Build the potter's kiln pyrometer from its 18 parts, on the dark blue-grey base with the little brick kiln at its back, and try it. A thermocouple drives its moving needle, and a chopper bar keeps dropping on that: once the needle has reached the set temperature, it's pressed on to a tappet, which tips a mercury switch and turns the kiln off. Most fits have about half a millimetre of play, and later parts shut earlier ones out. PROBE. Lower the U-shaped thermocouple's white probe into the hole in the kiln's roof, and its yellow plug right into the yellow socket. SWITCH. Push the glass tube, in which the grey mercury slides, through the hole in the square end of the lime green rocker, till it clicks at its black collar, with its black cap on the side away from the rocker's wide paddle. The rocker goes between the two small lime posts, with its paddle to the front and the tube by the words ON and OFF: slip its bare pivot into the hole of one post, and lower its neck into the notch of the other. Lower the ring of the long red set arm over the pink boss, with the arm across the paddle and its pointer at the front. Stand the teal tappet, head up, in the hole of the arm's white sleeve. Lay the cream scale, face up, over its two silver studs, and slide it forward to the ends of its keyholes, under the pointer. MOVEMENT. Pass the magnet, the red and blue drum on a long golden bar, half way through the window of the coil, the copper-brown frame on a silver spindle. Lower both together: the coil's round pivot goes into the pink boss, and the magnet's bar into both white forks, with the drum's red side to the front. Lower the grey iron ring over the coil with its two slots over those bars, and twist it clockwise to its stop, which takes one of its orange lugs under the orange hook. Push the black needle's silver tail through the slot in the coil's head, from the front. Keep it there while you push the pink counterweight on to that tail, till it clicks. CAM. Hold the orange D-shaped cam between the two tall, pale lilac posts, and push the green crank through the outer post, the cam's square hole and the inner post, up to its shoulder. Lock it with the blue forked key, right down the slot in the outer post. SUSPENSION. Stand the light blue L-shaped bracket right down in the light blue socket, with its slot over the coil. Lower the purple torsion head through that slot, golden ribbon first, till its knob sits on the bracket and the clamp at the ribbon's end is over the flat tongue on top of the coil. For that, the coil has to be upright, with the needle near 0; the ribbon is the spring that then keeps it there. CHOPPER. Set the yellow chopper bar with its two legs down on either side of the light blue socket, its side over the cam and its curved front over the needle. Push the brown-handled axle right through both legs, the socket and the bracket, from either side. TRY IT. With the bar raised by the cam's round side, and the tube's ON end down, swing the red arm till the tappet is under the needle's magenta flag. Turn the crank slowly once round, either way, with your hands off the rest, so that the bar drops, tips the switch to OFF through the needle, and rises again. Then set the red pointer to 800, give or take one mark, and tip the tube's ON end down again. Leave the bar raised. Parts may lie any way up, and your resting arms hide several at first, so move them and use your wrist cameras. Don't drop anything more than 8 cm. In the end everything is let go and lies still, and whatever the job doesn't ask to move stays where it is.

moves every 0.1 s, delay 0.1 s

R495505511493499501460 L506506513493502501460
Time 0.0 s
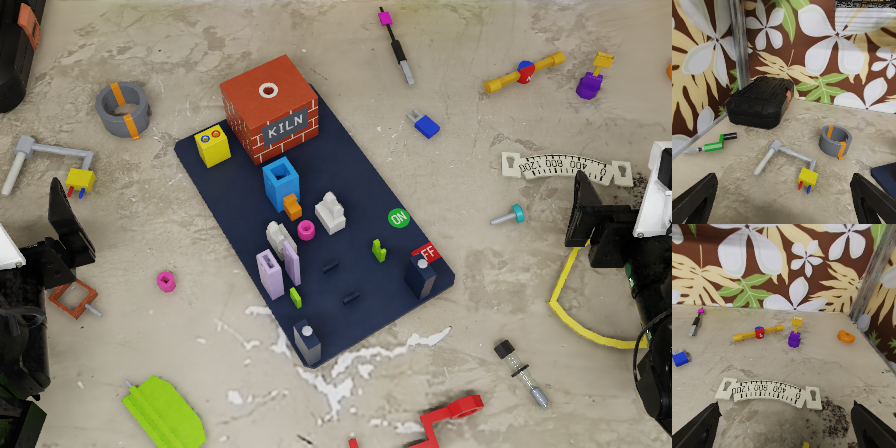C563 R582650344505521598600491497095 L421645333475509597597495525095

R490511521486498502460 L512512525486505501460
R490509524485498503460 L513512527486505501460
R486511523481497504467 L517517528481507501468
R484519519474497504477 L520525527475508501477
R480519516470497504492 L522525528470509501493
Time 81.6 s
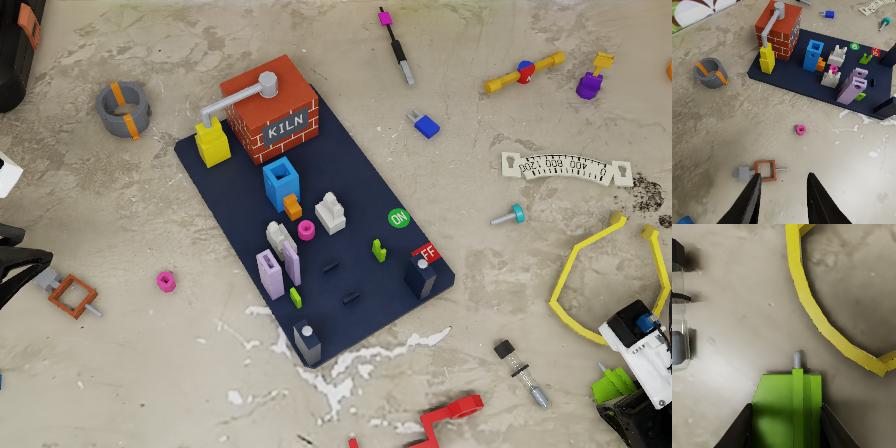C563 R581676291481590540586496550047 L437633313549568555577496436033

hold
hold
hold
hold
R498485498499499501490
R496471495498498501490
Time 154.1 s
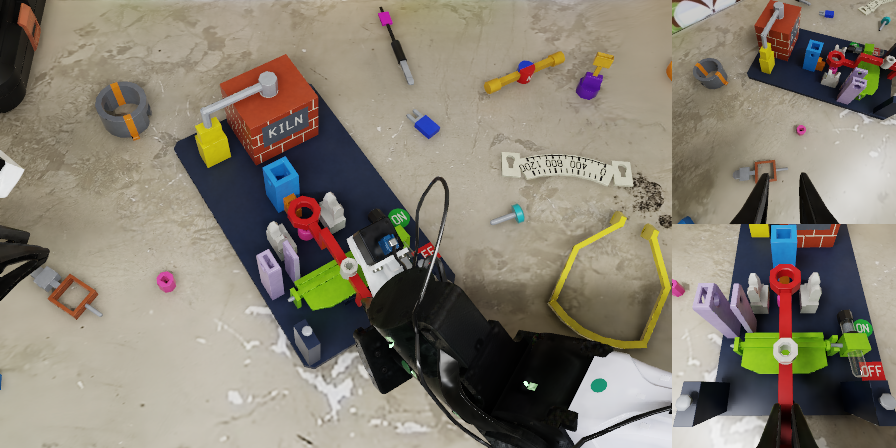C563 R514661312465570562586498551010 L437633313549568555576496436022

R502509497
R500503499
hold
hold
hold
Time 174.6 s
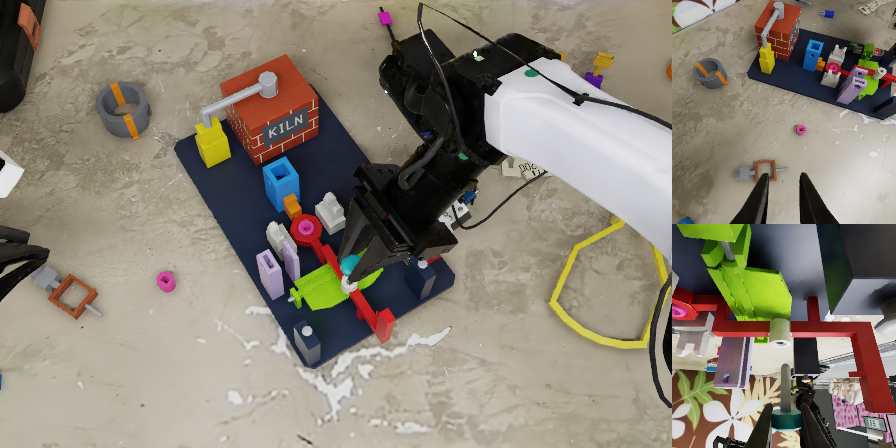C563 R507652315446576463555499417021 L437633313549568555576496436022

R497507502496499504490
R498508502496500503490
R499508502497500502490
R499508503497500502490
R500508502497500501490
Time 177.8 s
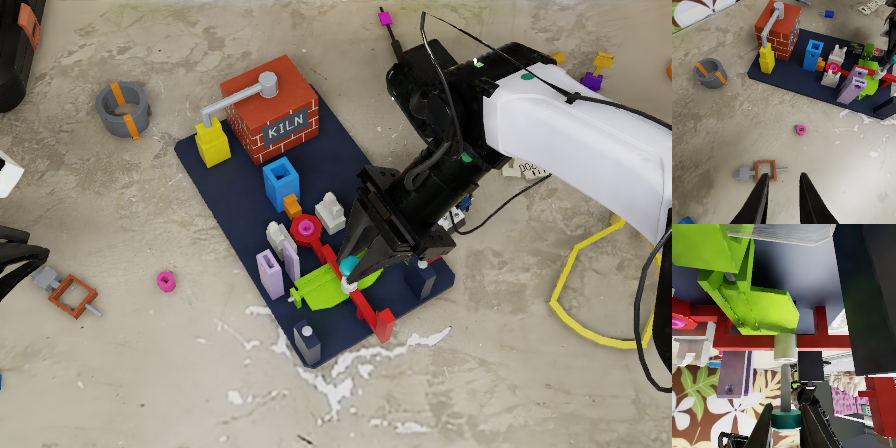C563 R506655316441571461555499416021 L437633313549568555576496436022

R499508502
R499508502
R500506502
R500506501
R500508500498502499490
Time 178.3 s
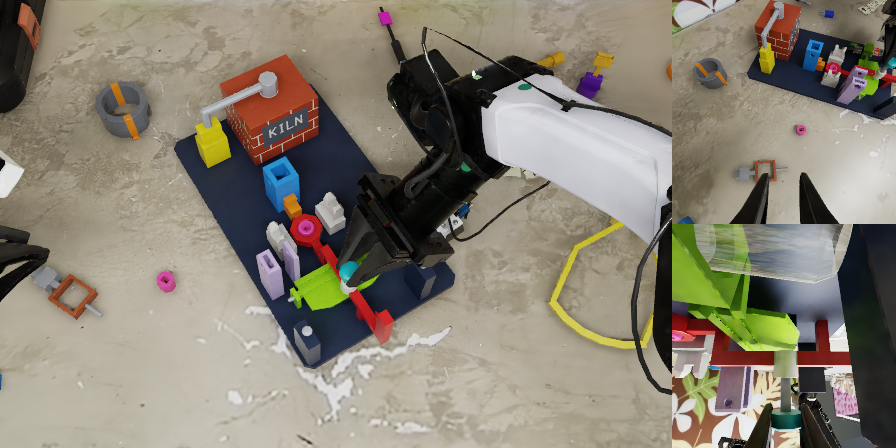C563 R506658316440570461554500416021 L437633313549568555576496436022

R500507499498502499490
R500505500
R500503500499500500490
R500502500
R500502500
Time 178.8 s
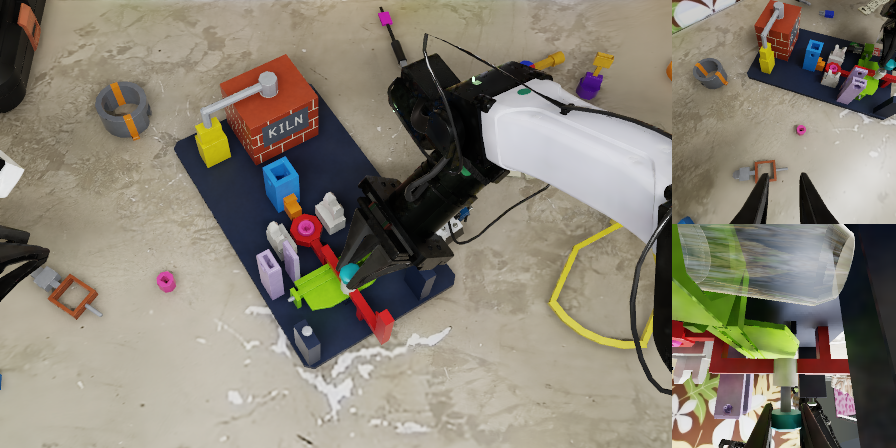C563 R506659316440570462553500415021 L437633313549568555576496436022

R500502500
R500503500
R500503500
R500502500
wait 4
R501500499500500499516
R501499497499499499516
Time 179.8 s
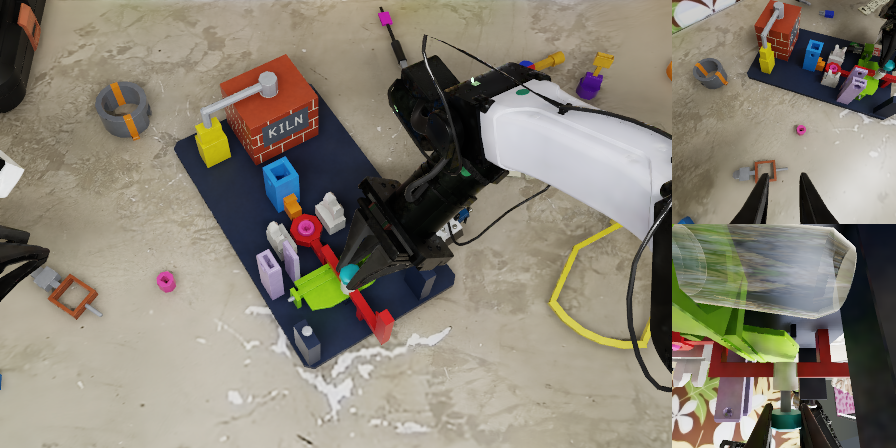C563 R506659316440570461553499415021 L437633313549568555576496436022

R510489500499498498514
R519478503499497498500
R524461509503495499500
R527451510506494499500
R524464507511489499500
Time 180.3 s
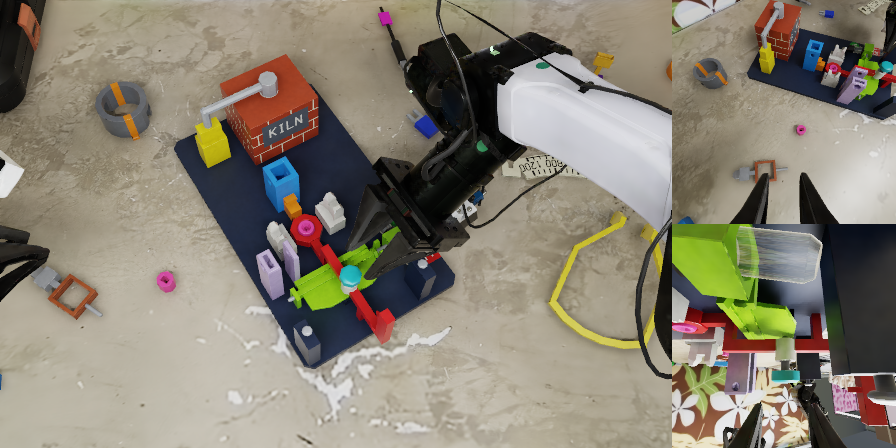C563 R511652319440570461555500416035 L437633313549568555576496436022

R521480504514485499500
R519495504517481499500
R517500508520479500500
R516503514522478501500
R516507516523478501500
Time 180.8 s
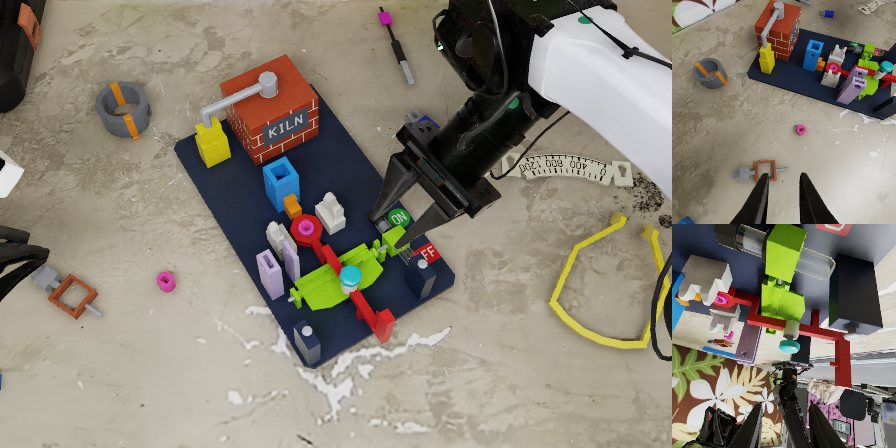C563 R517646323445575464568515428035 L437633313549568555576496436022

R517508516523478501500
R517507517523477501500
R517506519523477501500
R516507521523476500500
R517507520523475500500
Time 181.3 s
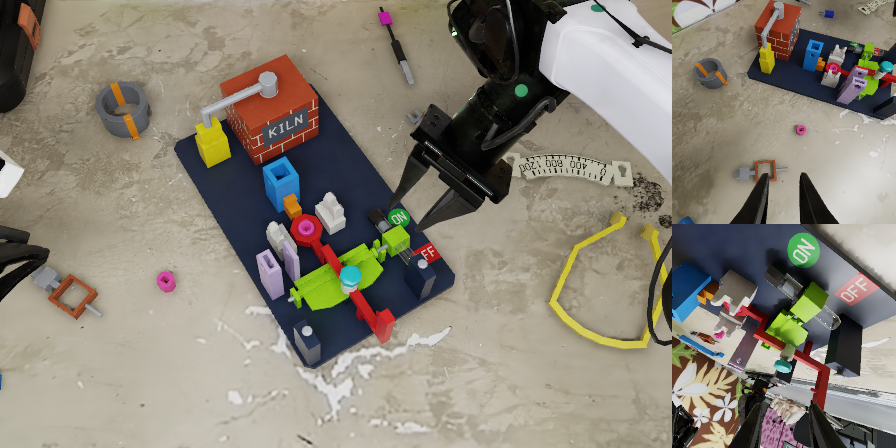C563 R522649329450581469582533453035 L437633313549568555576496436022

R517507519522475499500
R518506518522475499500
R519506518521475498500
R519505518520474498500
R519505518520474498500
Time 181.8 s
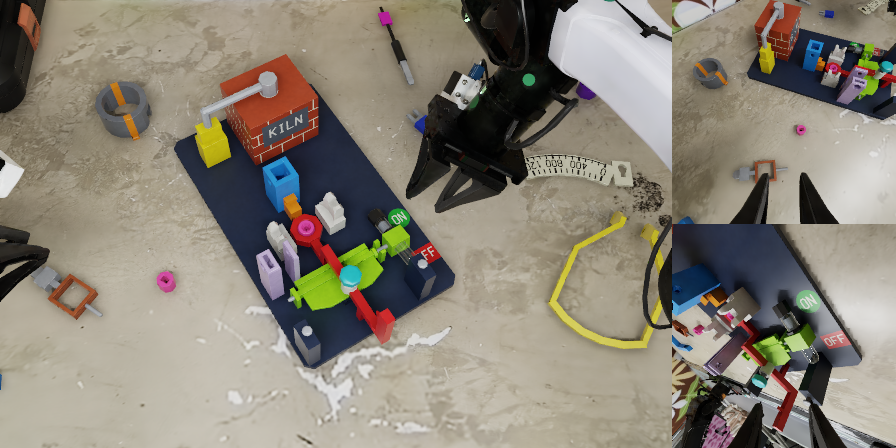C563 R528652335457587475590541487035 L437633313549568555576496436022

R520505517519474497500
R520504516518474497500
R520504517518473497500
R521504517518473496500
R521504516517473496500
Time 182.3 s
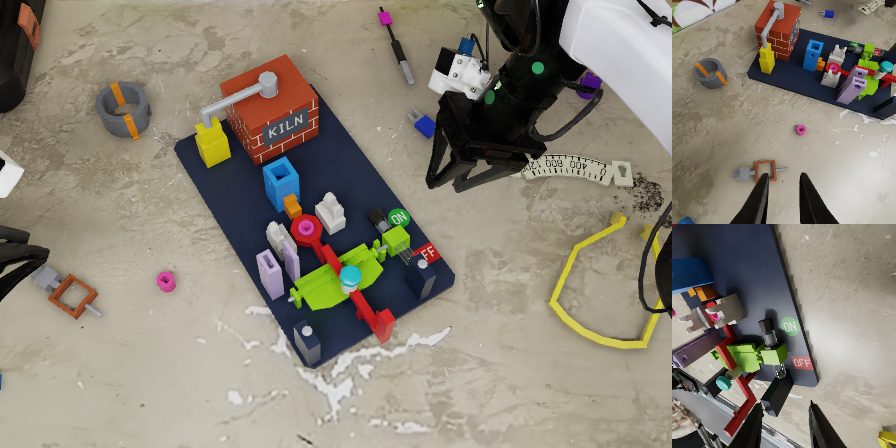C563 R535654342463591481589540522035 L437633313549568555576496436022

R521504516517473496500
R521503517516473495500
R522504517515472495500
R522503517515472495500
R522504516514472494500
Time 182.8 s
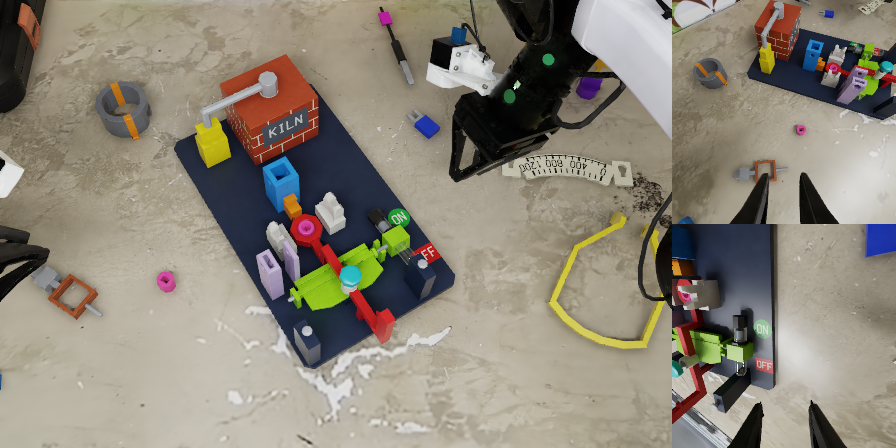C563 R542656348471595486578532554035 L437633313549568555576496436022

R523503514513472494500
R522502515513472494500
R523502515512471494500
R524502515512471493500
R524503515511471493500
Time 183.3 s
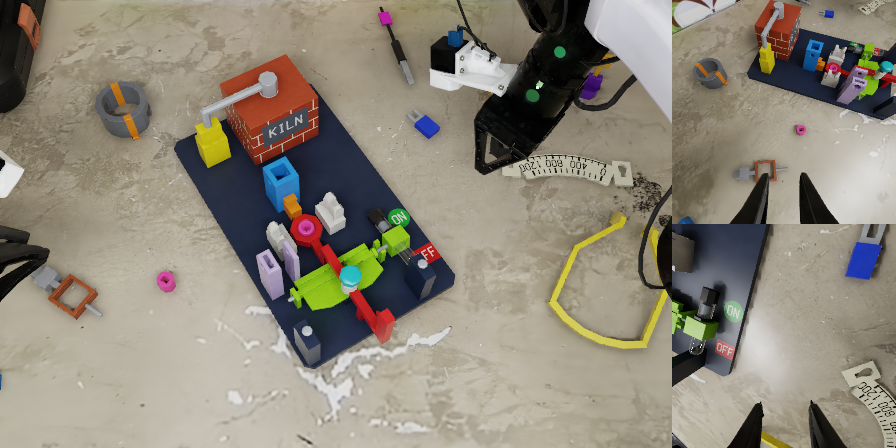C563 R548657353478597490559521578035 L437633313549568555576496436022

R524503514511471492500
R524502516511471492500
R524502516510471492500
R524502519510471492500
R524502518510471492500
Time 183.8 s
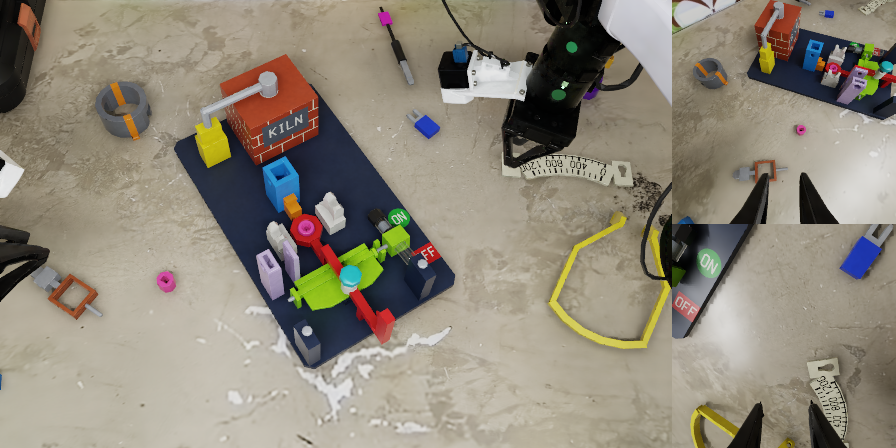C563 R555658357486599494530510595035 L437633313549568555576496436022

R524502517509471492500
R525502517509471491500
R524503518508472491500
R523503518507474491500
R518502516506480493500
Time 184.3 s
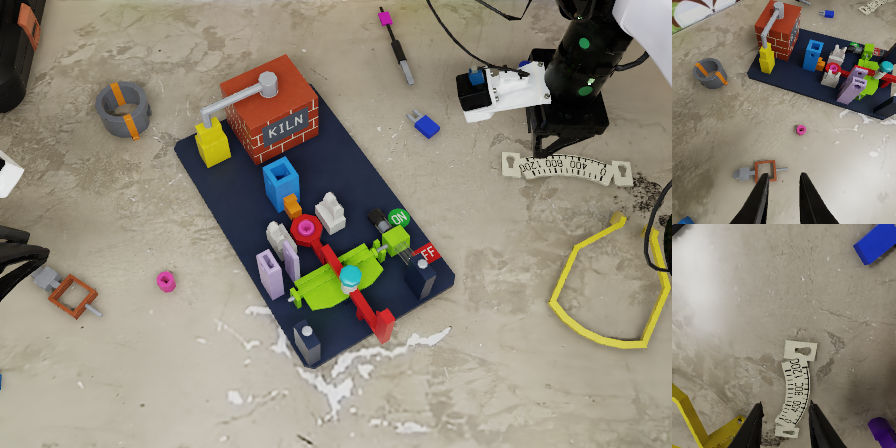C563 R563659363495600499495501600035 L437633313549568555576496436022

R513504511505487495500
R508506507504492496500
R506508505502495497500
R505510502501497498500
R505509502
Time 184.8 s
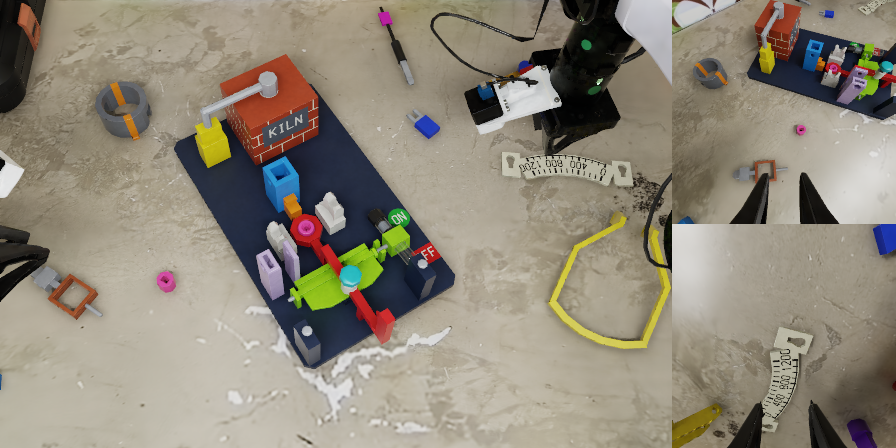C563 R566661365498600501480498598035 L437633313549568555576496436022

R505512500
R505509501
R504504502
R504500504
R504499503
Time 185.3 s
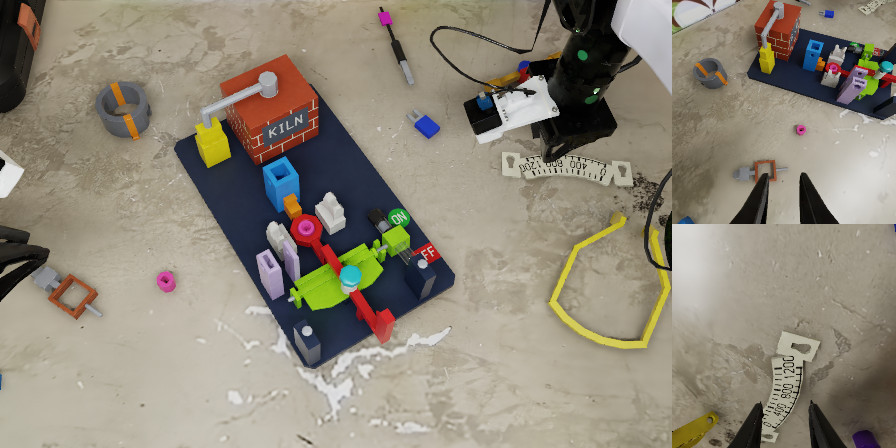C563 R566665365498600500479499598035 L437633313549568555576496436022

R504499502
R504499501
R503498501
R502496502
R501495502
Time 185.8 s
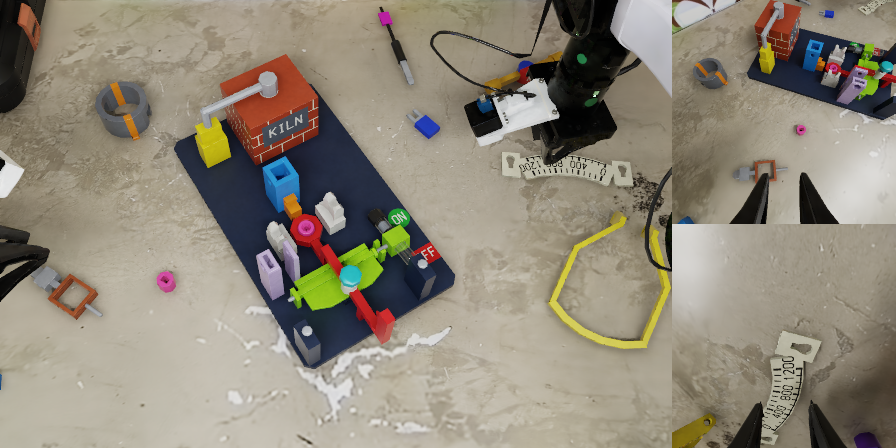C563 R567666365499600500479499598035 L437633313549568555576496436022

R501495502
R500495501
R500495500
R500495500
R500495500
R500496500
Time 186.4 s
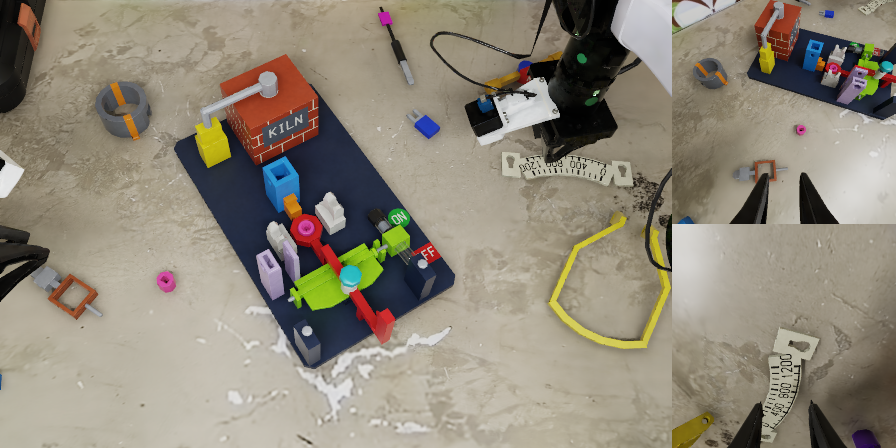C563 R567666365500600501479498598035 L437633313549568555576496436022

R500497500
hold
hold
hold
R500504501500500500520
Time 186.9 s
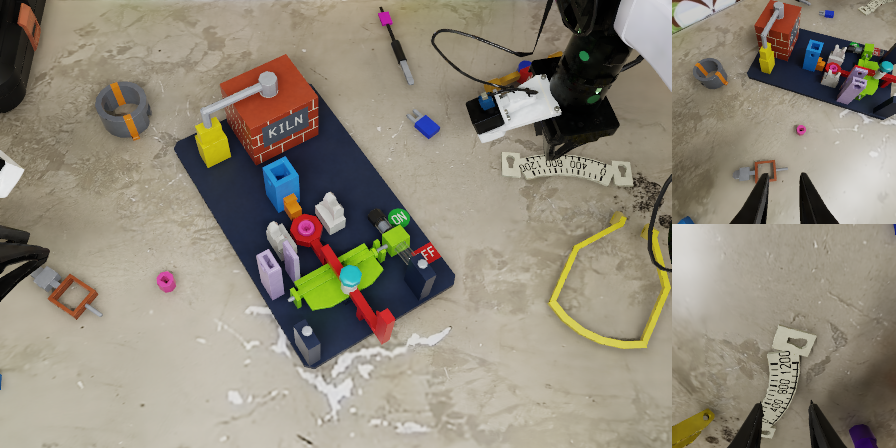C563 R567665366499600502479498598035 L437633313549568555576496436022

R500508502500500500520
R501511503500500500511
R501514503
R501520503
R500524503500500500500
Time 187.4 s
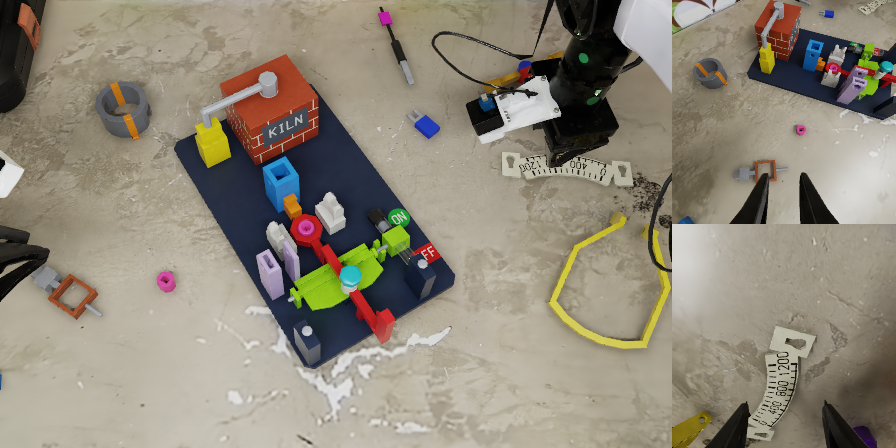C563 R568666366499600503479497598054 L437633313549568555576496436022

R500525503
R500522504
R500520504
R500520501
R500521498498500500500
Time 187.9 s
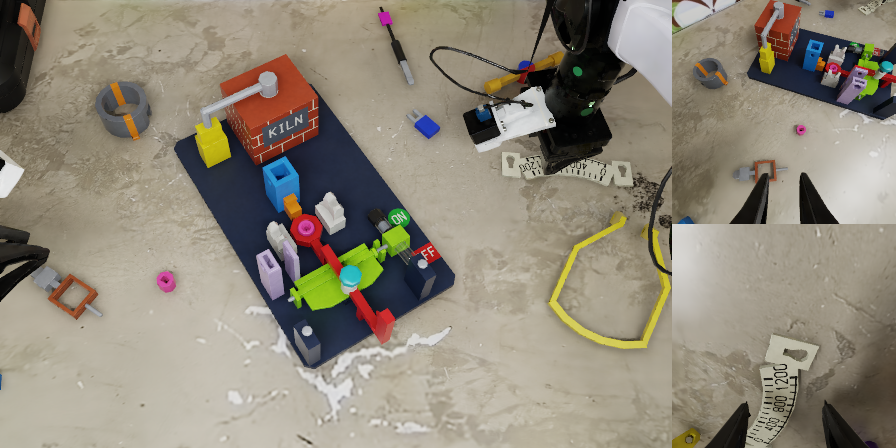C563 R568671366499600504479496598054 L437633313549568555576496436022

R500520497
R500516499498500500500
R500513499
R500510501
R500510500
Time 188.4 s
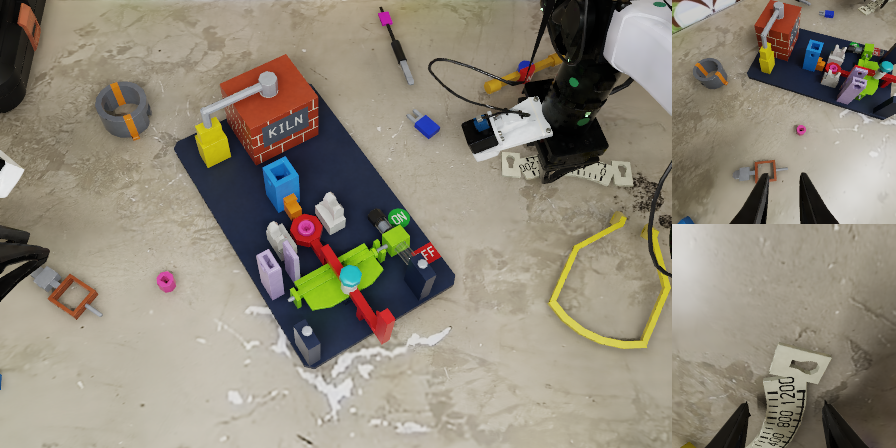C563 R568674365499600503479497598054 L437633313549568555576496436022

R500510500
R500510500
R499510500
R499510500
R500509499
R500507500
R500502500
hold
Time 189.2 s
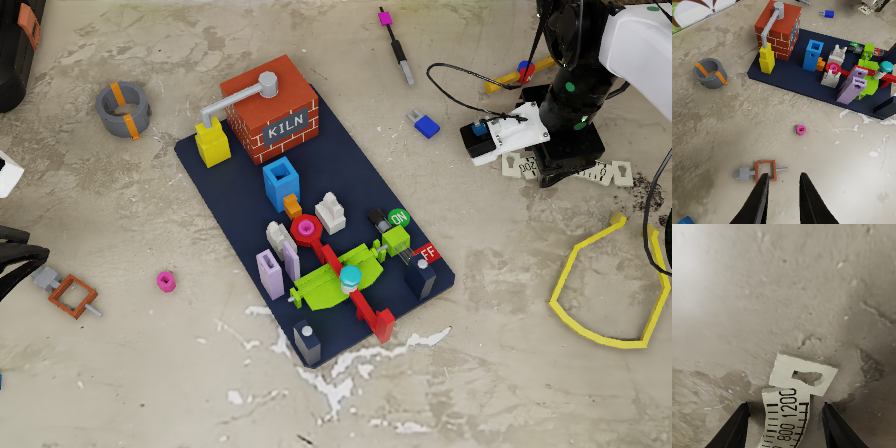C563 R568676365500600502479498598055 L437633313549568555576496436022

hold
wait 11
R499500500500500500460
R499500500500500500460
R499500500500500500463
R499500500500500500471
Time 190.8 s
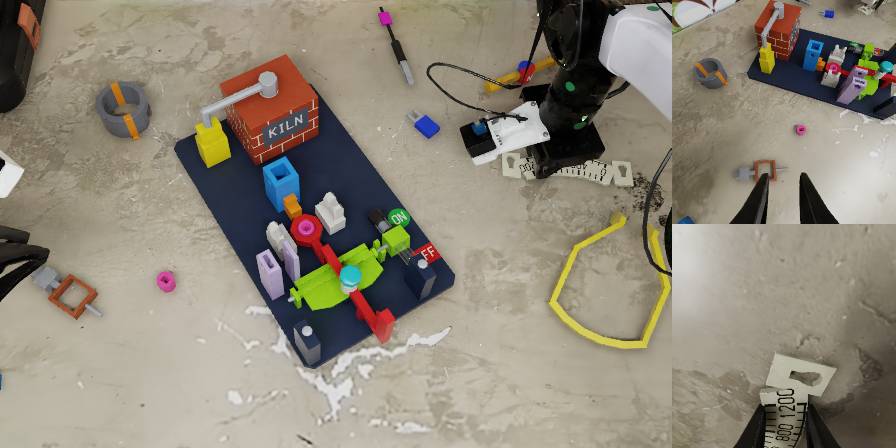C563 R568676365500600502479498598030 L437633313549568555576496436022

R500500500500500500471
R500500500500500500471
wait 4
R500482496498501500490
R500465491497501500490
R498447490496504500490
R496438486496507500490
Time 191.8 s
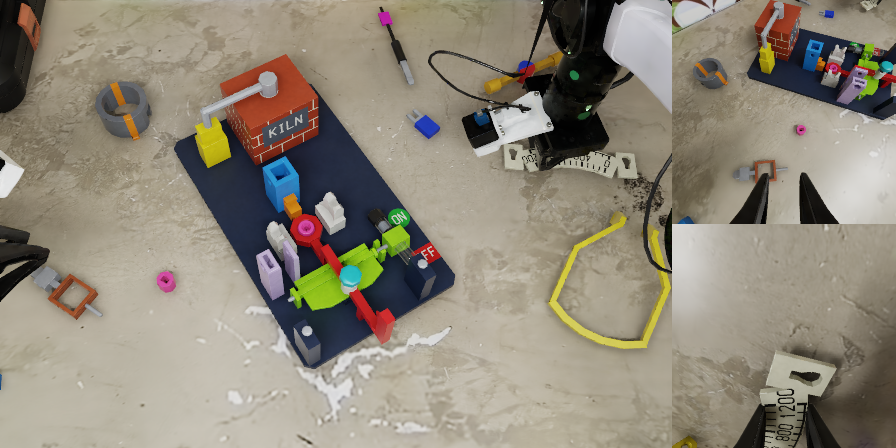C563 R568671366500600502479498598030 L437633313549568555576496436022

R488447483496515500490
R482463478495522500490
R476480475494527500490
R473483478497529500490
R474482484500531500490
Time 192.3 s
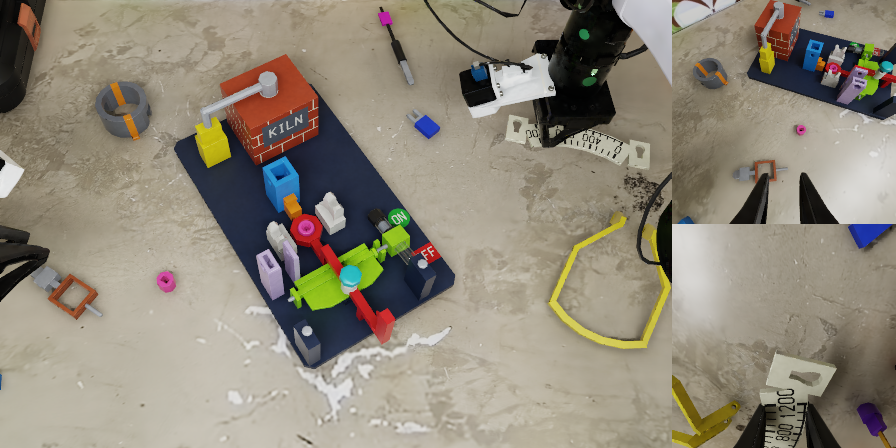C563 R564657364500600499499501600030 L437633313549568555576496436022

R476481486502532500490
R478481484502533500490
R478481482501533500490
R478481482501532500490
R478481482502532500490
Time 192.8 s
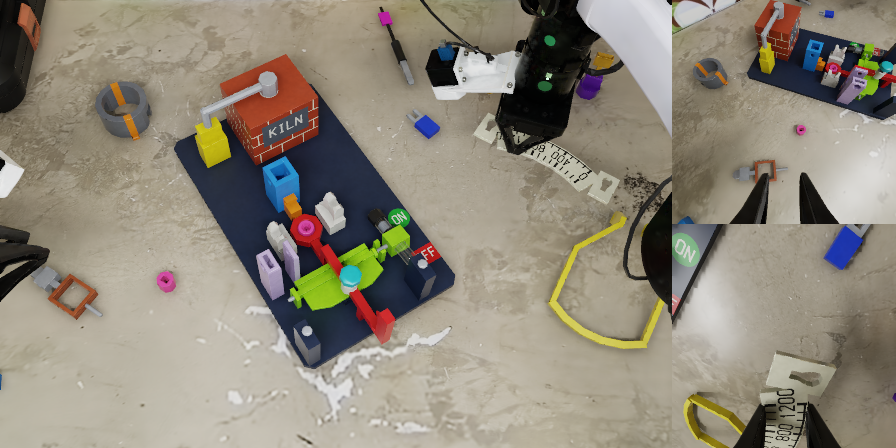C563 R555654359501600500533500594030 L437633313549568555576496436022

R479481480501532500490
R479481480501532500490
R480481481502532500490
R481483479501532500490
R481483478501532500490
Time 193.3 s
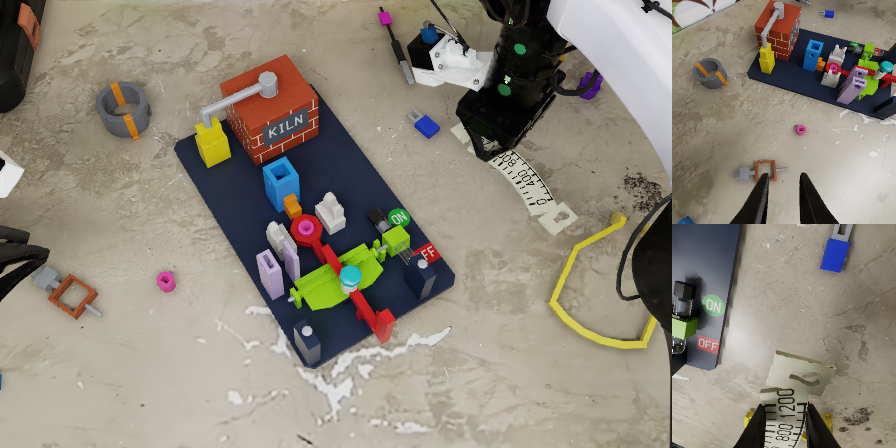C563 R548651354501600500561499579030 L437633313549568555576496436022

R481483479502532500490
R482483479502532500490
R483484479502532500490
R484484480502533500490
R485485479502533500490
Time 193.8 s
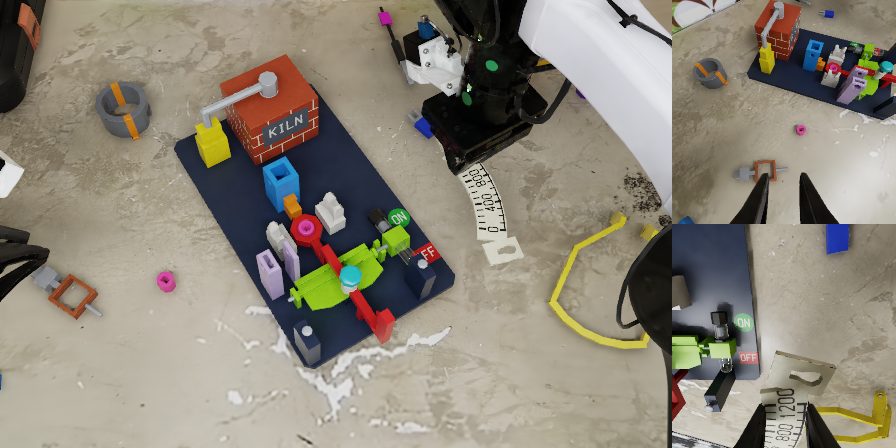C563 R539648345502600499586499550030 L437633313549568555576496436022

R485485479502532500490
R485485478502532500490
R485485479502532500490
R486485478502532500490
R487486478502532500490
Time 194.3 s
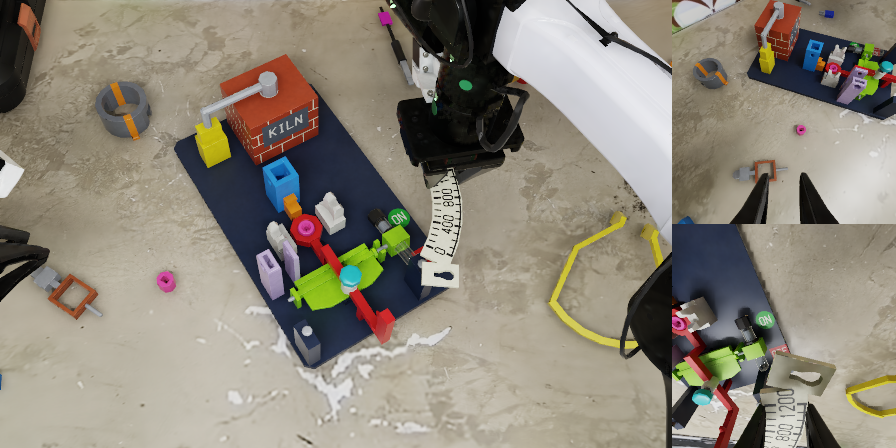C563 R532646338502600499599498517030 L437633313549568555576496436022

R488486477502532500490
R489487478502532500490
R489487478502532501490
R489488478502532501490
R489488479503532501490
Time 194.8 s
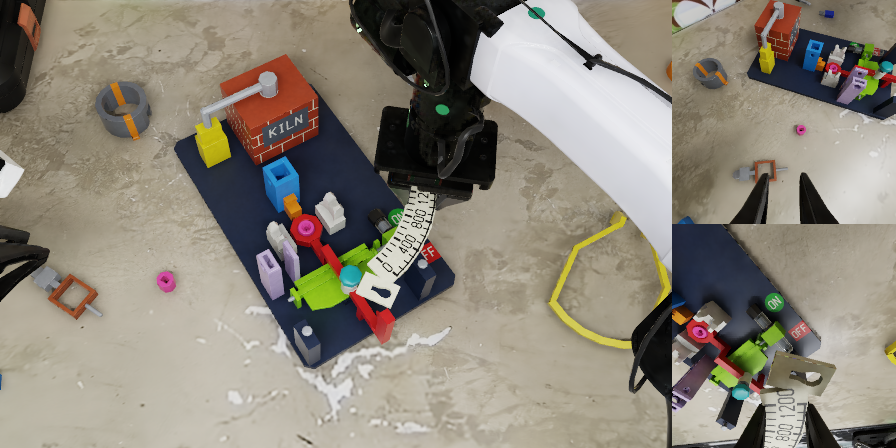C563 R526644330502600498599498485030 L437633313549568555576496436022

R488489479503532501490
R488490480504532501490
R488492482504533502490
R488493483505533503490
R489503488505526503490
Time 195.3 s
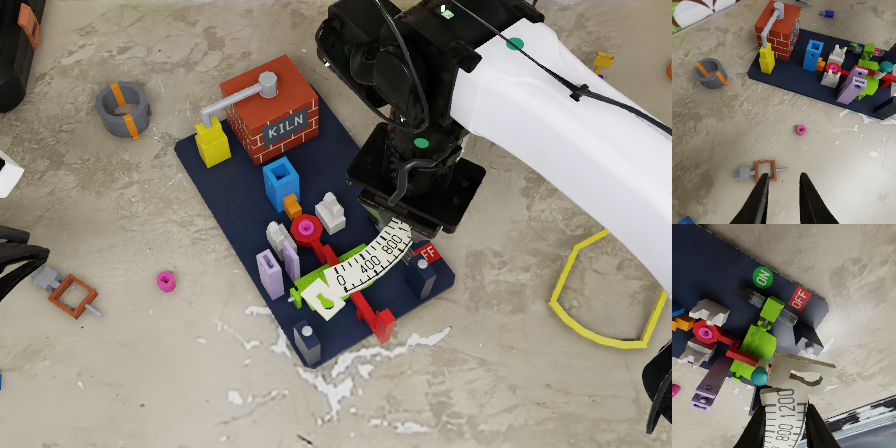C563 R520642321502600497586497449030 L437633313549568555576496436022

R491511493506519504490
R492514498506513504490
R496513501505508503490
R497508502505504502490
R499505501504502501490
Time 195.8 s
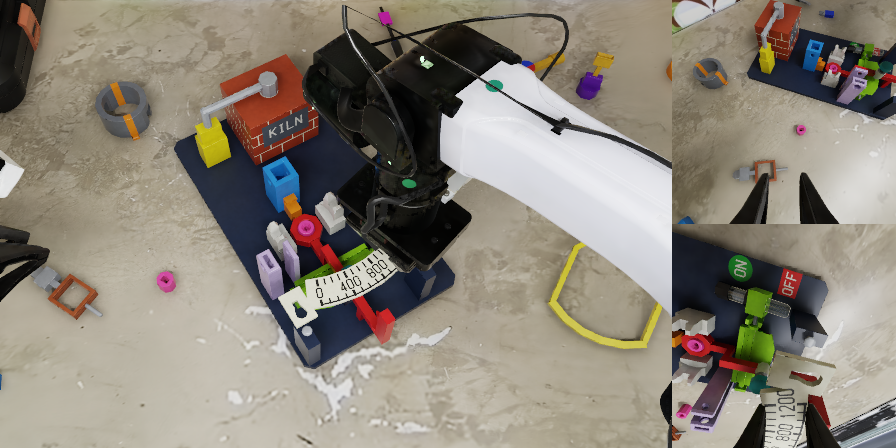C563 R518649317501600497575497433030 L437633313549568555576496436022

R501503499504501501490
R502503498503501500490
R503503498
R503502498503500500490
R503503498
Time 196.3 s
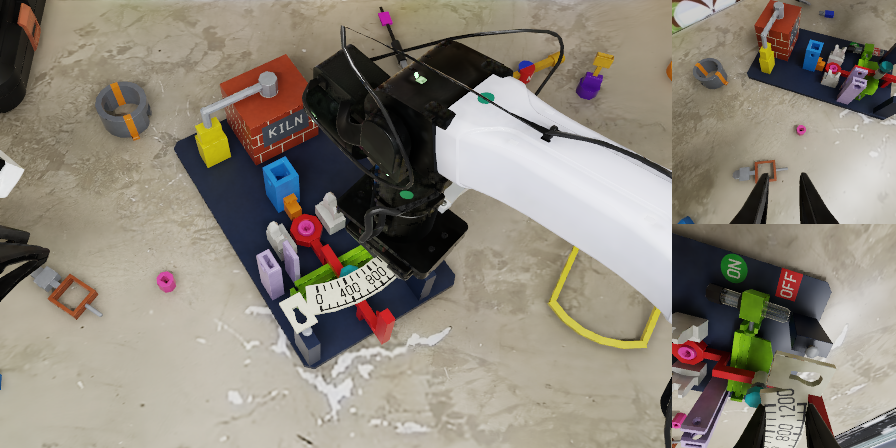C563 R518653317501600497574497433030 L437633313549568555576496436022

R503500499503500500490
R502497500503500500490
R501494500504500501490
R501494500504500501490
R502494500504500501490
